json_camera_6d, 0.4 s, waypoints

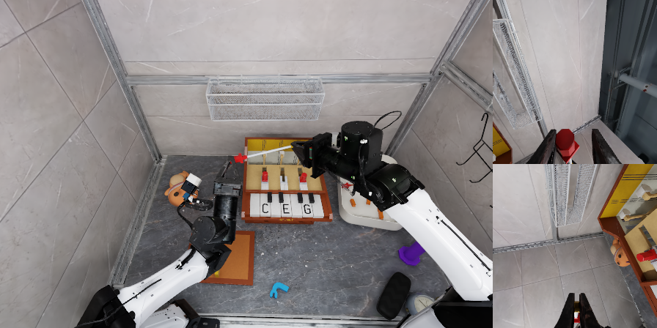R 134 -48 639, -59 -35 73, 16 84 52, 7. L -41 -3 619, 8 -97 21, 3 -21 -98, 35. Camera 877, -2 -68 -73
{"right": {"position": [0.134, -0.048, 0.639], "rotation": [0.791, -0.424, 0.441, 0.157, 0.837, 0.524], "gripper": 0.007}, "left": {"position": [-0.041, -0.003, 0.619], "rotation": [-0.996, -0.083, -0.016, 0.033, -0.210, -0.977], "gripper": 0.035}}

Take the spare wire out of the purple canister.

{"right": {"position": [0.134, -0.048, 0.639], "rotation": [0.791, -0.424, 0.441, 0.157, 0.837, 0.524], "gripper": 0.000}, "left": {"position": [-0.036, -0.009, 0.628], "rotation": [-0.994, -0.105, -0.004, 0.026, -0.216, -0.976], "gripper": 0.036}}
